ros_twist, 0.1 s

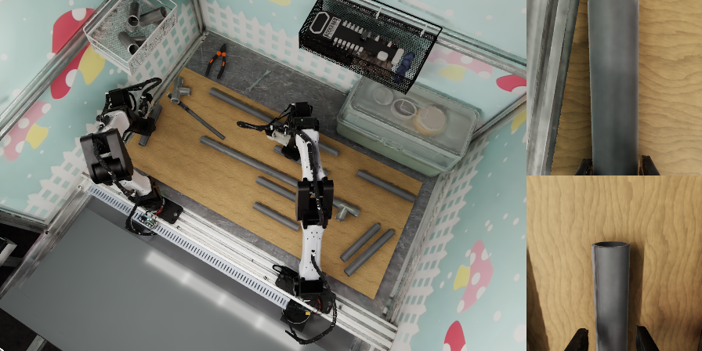R 399 -34 50, -1 19 -98, 100 0 -1, 35. L 234 489 25, 33 7 -94, 21 -98 1, 26. Camera -76 -184 1206, 28 16 -95, 49 -87 0

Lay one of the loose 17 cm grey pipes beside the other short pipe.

right_twist: {linear: {x: -0.024, y: -0.077, z: 0.059}, angular: {x: -0.03, y: 0.07, z: -0.33}}
right_gripper: {position: 0.039}
left_twist: {linear: {x: -0.008, y: -0.052, z: 0.131}, angular: {x: -0.03, y: -0.06, z: -0.21}}
left_gripper: {position: 0.000}
